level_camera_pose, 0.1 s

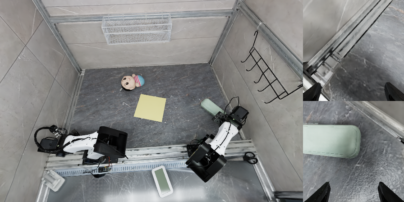R 431 799 362, 24 85 48, 72 18 -67, 71. L -490 805 255, -41 76 50, 73 -5 68, 91. Camera 871, 0 84 54, 100 0 0
R608700341524585548572518433071 L378701314459576550573495568091

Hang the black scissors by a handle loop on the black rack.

R610698331524590537563515424070 L377699305458578547571496570091
